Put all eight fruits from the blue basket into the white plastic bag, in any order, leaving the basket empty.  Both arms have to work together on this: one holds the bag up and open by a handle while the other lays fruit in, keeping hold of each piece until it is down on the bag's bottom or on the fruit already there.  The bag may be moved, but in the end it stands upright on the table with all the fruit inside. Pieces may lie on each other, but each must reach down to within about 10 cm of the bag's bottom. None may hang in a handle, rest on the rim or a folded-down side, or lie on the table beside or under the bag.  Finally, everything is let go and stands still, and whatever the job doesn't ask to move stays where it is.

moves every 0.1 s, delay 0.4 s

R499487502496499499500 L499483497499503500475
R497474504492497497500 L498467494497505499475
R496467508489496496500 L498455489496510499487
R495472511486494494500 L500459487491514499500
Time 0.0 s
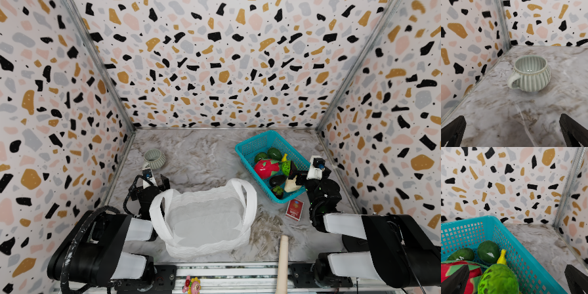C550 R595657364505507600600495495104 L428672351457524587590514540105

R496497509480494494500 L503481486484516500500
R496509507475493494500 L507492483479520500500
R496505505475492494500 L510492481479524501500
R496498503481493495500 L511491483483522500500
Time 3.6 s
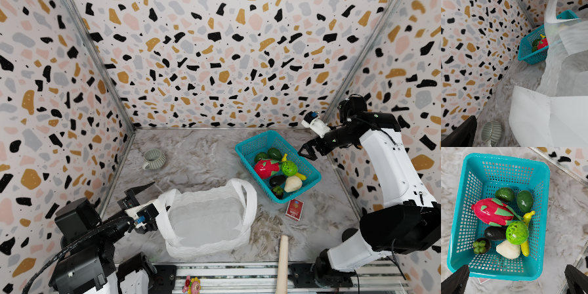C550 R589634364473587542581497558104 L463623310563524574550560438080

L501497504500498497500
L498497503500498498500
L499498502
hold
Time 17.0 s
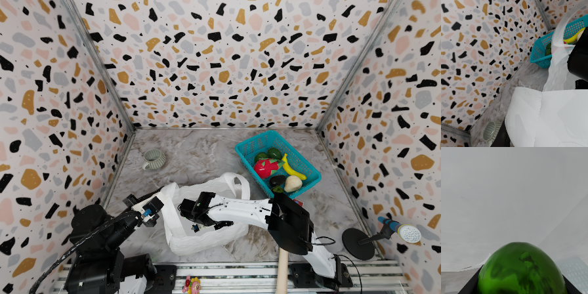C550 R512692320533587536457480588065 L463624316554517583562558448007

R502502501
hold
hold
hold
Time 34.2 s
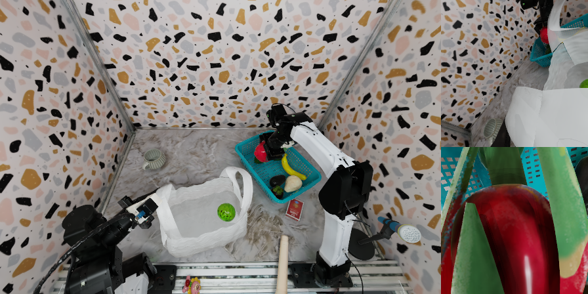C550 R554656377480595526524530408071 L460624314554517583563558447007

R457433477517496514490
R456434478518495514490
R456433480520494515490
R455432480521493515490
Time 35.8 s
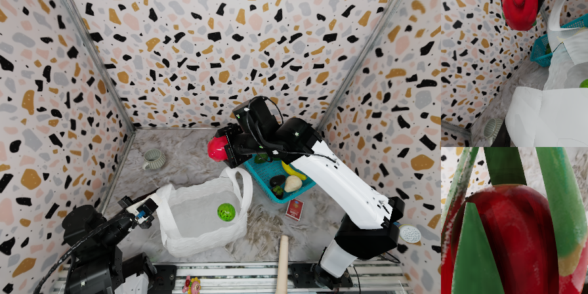C550 R502610342441568544536571439071 L460624314554517583563558448007

R480462464511485511490
R481463462509484511490
R482464460507483512490
R483467457503481512490
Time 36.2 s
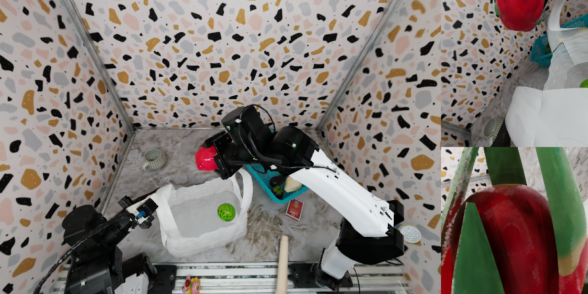C550 R493608330434565538544574448071 L460624314554517583563558448007

R484469455500479512490
R488469461500481512490
R491472458497480512490
R492477454493478512490
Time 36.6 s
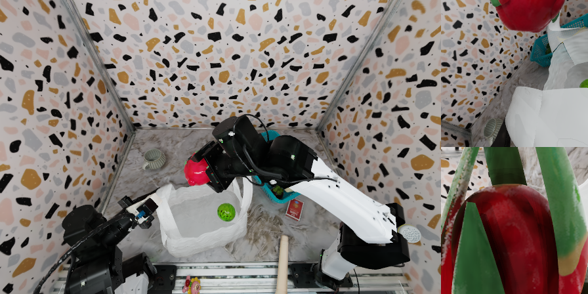C550 R487607318429564528550575456071 L460624314554517583563558448007

R493482452489478512490
R495487452485477511490
R496491457482480511490
R496491463479483510490
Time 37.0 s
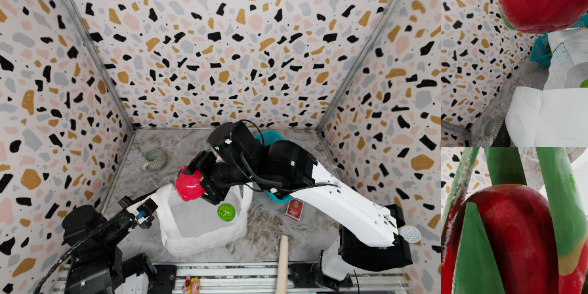C550 R483605308423563511554574459071 L460624314554517583563558448007

R497494472478487508490
R496493478477490507490
R496501488476494503490
R496509495476496499490
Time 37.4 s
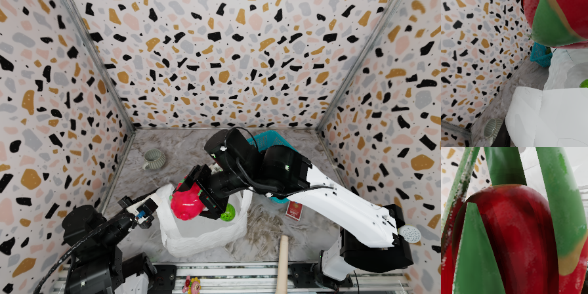C550 R482611296423562485561565454071 L460624314554517583563558448007

R494518501477498495490
R495526504477500491490
R498532506479502487490
R499533508481504486490
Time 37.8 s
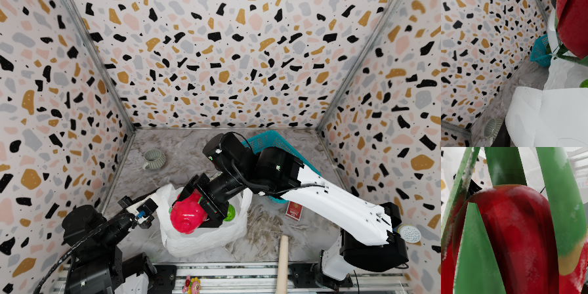C550 R482613291425558468564552444071 L460624314554517583563558448007

R498523504487502490490
R498521505491503491490
R499520507494503492490
R498524509496504491490
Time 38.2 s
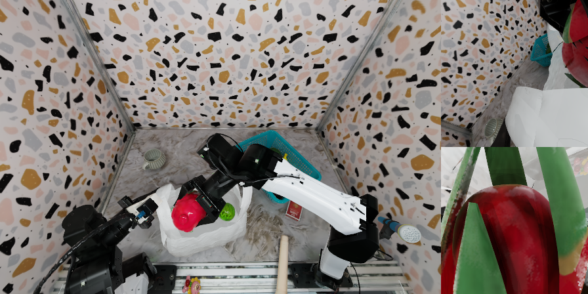C550 R481625294433562459568529433071 L460624314553517583562558448007

R497533511500505489490
R497538512504505489490
R497538511506504490490
R497542509509503490490
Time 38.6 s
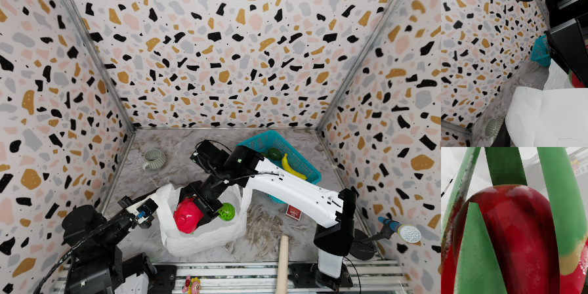C550 R480635296440567456569514429071 L460624315553517583563558448007

R494547507511502490490
R492548505512501491490
R491547506514501493490
R491546508516501494490
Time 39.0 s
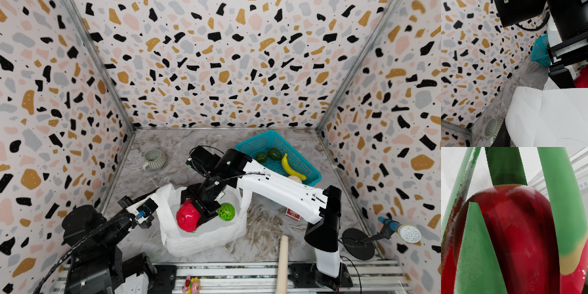C550 R481647300448576462566508426071 L460624315553517583563558448007

R490545509516500495490
R489545508517499495490
R489545508517499496490
R491542507516499496490
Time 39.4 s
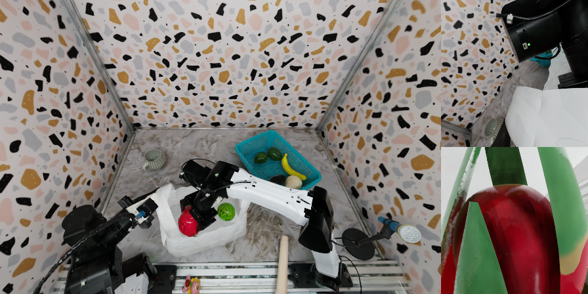C550 R480662300458586471568509427071 L460624315553517583563558448007

R491535507514498498490
R491528507512498499490
R493523506510498500490
R494520505508498500490
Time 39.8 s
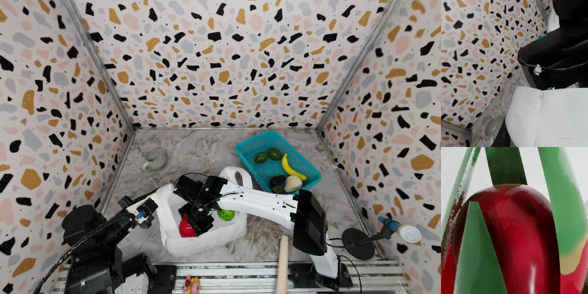C550 R478677301466593483570513430071 L460624315553517583563558448007

R496516503506498500490
R496513502505498501490
R497513501504498501490
R497513500503498501490
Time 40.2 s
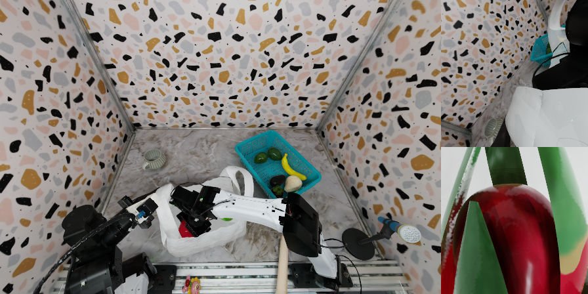C550 R477684302469595492571517431071 L460624315553517583563558448007

R497513500503498501490
R497513500503498500490
R498511499502498500490
R498509499502498501490
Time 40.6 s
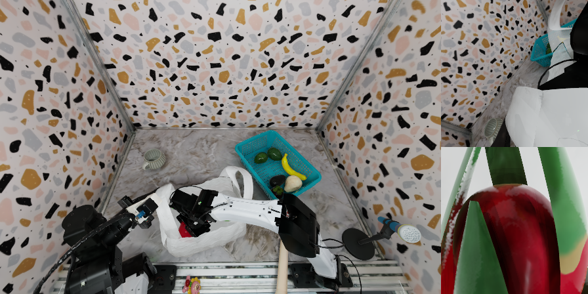C550 R476687303469595494571519432071 L460624315553517583563558448007

R498506500
R498506500
R499506499
R499506499
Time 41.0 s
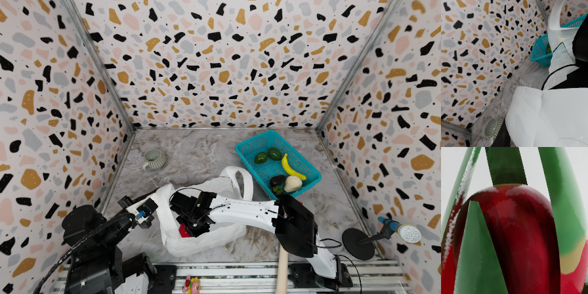C550 R476689303470595495571519432071 L460624315553517583563558448007

R500506499
R501505499
R501505499
R502505500
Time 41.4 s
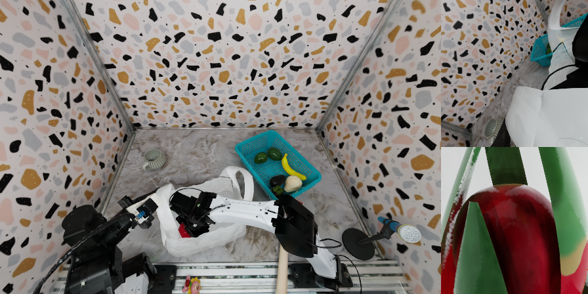C550 R475689303469595496571521433071 L460624314554517583562559448007

R502505500
R502504499
R502504500
R503504500
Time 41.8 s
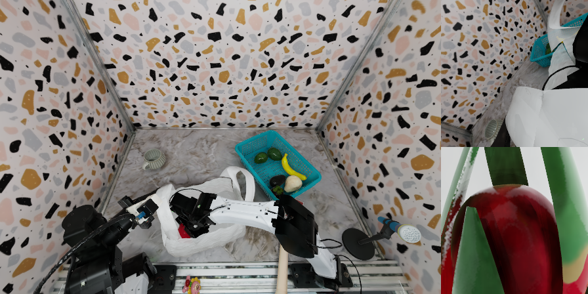C550 R475690303468595496572522434071 L461624314554516582562559448007

R503504500
R503504500
R503504500
R503504500
